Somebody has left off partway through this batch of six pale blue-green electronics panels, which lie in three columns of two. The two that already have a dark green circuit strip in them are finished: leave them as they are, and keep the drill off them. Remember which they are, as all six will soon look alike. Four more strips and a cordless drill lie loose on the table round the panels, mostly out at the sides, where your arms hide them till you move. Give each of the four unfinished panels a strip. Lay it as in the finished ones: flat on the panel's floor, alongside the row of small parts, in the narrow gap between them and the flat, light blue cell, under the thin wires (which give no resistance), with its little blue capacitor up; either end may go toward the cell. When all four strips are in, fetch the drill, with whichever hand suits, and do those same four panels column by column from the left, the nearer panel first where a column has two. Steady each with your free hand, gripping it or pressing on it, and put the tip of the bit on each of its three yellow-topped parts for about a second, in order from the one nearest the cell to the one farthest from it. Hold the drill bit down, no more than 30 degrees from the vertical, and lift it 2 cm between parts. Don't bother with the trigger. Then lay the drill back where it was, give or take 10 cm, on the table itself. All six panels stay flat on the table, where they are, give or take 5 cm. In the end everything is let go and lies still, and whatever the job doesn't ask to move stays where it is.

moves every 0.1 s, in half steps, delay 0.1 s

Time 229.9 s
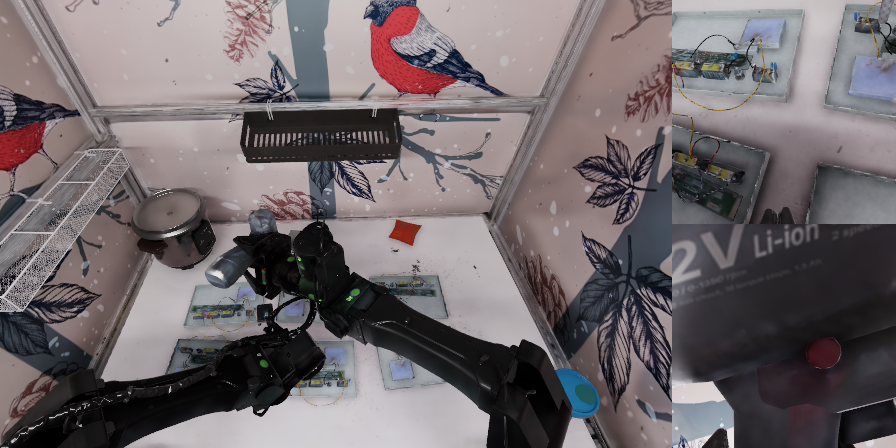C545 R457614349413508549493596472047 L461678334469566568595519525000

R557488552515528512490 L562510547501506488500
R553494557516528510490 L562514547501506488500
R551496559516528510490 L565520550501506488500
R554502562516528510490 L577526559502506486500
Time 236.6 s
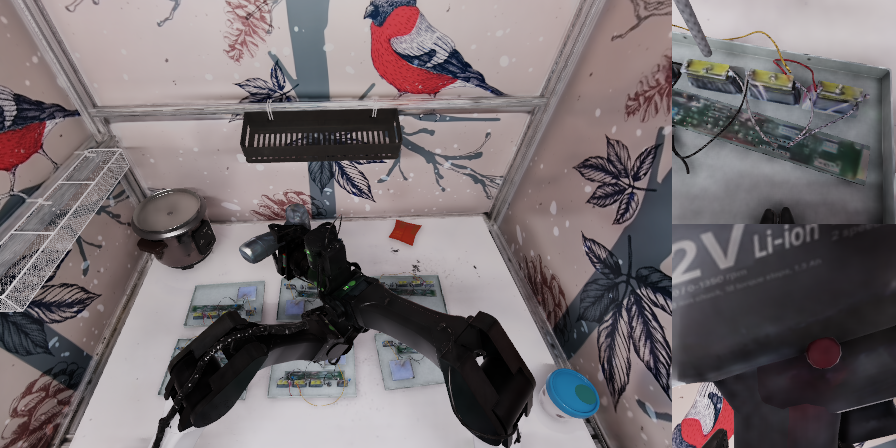C545 R465632373429513569492596474047 L496697365488564576598497517000

R495536505493500494490 L491524487490502506500
R495532505495500497490 L489524487490502506500
R494528507 L491524487490502506500
R494524507 L490522489492500506500
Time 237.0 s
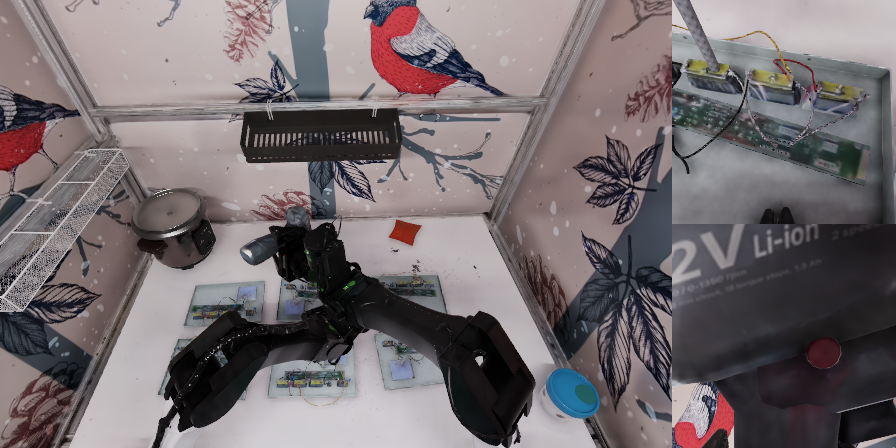C545 R465634373429515569494596472047 L496697365488564576598497517000

R494524507 L488522489492500506500
R494524507 L488522489492500506500
R495520505 L490522489490502506500
R497512503 L490522489490502506500
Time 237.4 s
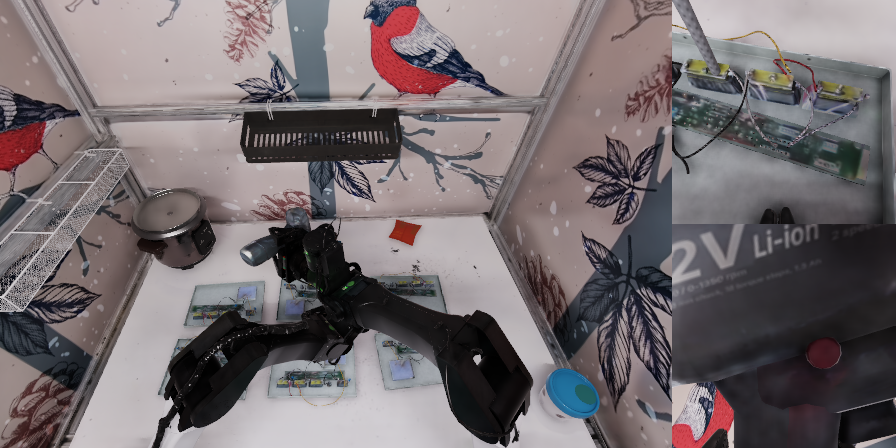C545 R464635373429516569494596472047 L496697365488564576598497517000

R499512504 L491522487490502506500
R497512503 L488522489492500506500
R499512504 L488522489492500508500
R499512504 L488522489492500506500
R499512502 L490522489490502506500
R499512502 L491522487490502506500
R499512502 L491522487490502506500
R500510500 L490522489492500506500
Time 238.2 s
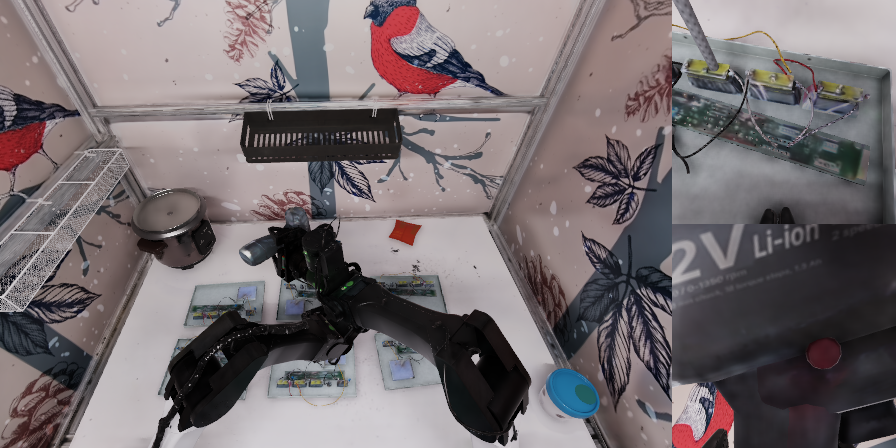C545 R464635373429515569494596472047 L496697365488564576598497518000

R500510500 L488522489492500506500
R500510500 L488522489492500506500
R500508500 L491522487490502506500
R500508500 L491522487490502506500
R500506500 L491522487490502506500
R502504501500500500490 L491522487490502506500
R508464494506500508490 L491522487492500506500
R514424485515500514490 L488522489492500506500
R520384478522500520490 L490522489492500506500
R528346472528500528490 L491522487490502506500
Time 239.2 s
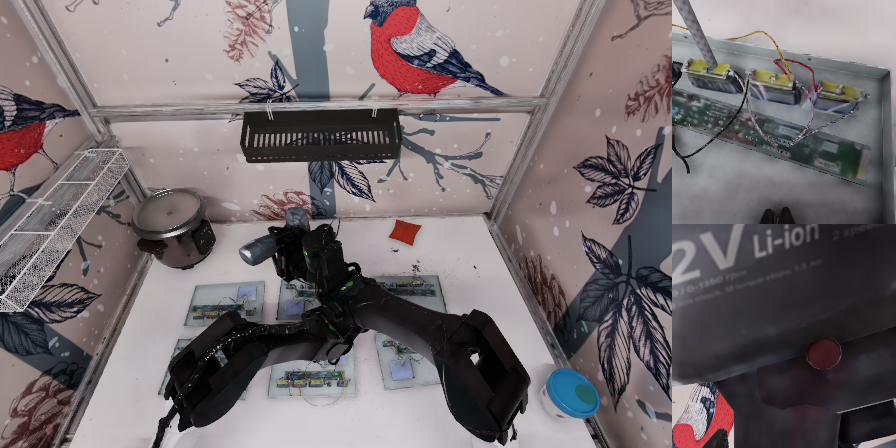C545 R464635374429514569493596473047 L496697365488564576598497518000

R528348472528500526490 L491522487490502506500
R528350472528500526490 L491522487490502506500
R528352472529500524490 L491522487490502506500
R528352472529500524490 L491522487492500506500
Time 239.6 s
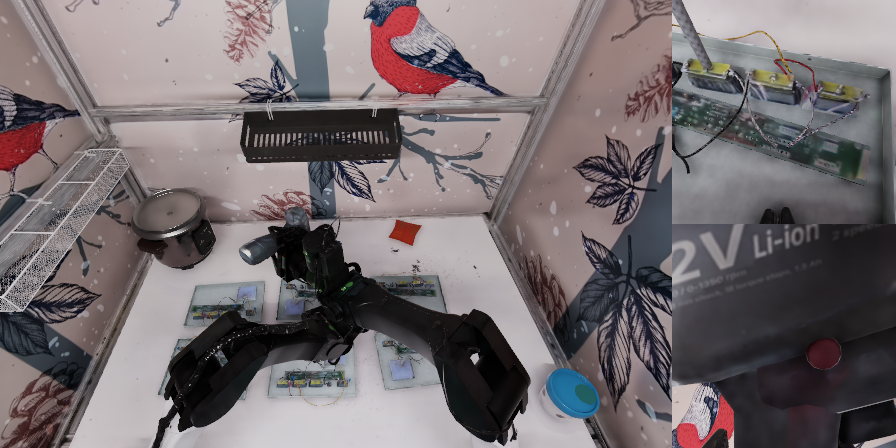C545 R464635374429514569492596472047 L496697365488564576598497518000

R528352472529500522490 L491522487492500506500
R528352472529500522490 L491522487492500506500
R525354474527500522490 L491522487490502506500
R551360478527504522490 L491522487490502506500
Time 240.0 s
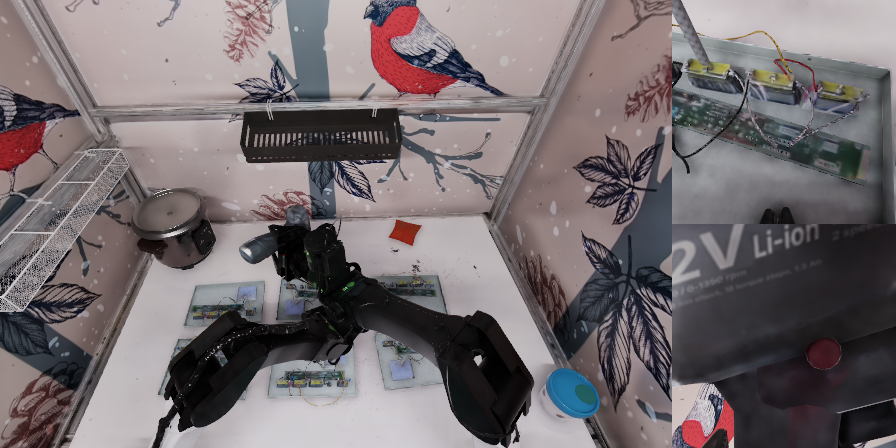C545 R465630372429510569489596475047 L496697365488564576598497518000

R569380483524506519490 L491522487490502506500
R559412488519506513490 L491522487490502506500
R544458505511506507490 L491522487492500506500
R526496513506506502490 L488522489492500506500
